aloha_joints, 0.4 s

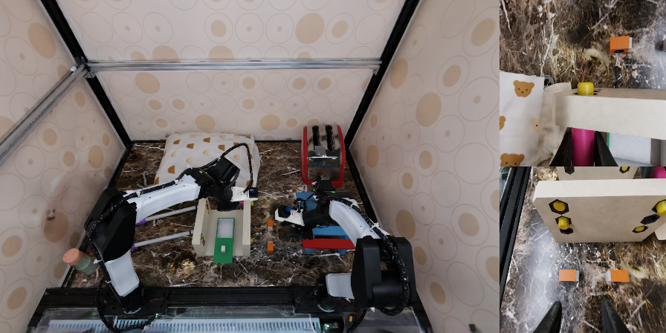R joints 1 75 43 -55 -45 -86, 198 -182 113, 2 71 -70, 100 -3 -1, 40. L joints -43 105 78 -36 9 49, 304 -19 118, 22 -43 -88, -97 2 -25, 19. Camera -151 -56 866, 64 -1 -76, -1 -100 0
[-0.753, 1.832, 1.368, -0.636, 0.163, 0.853, 0.20, 0.023, 1.310, 0.753, -0.968, -0.781, -1.497, 0.42]

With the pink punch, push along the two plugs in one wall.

[-0.723, 1.804, 1.329, -0.649, 0.170, 0.881, 0.06, 0.023, 1.310, 0.753, -0.968, -0.781, -1.497, 0.42]
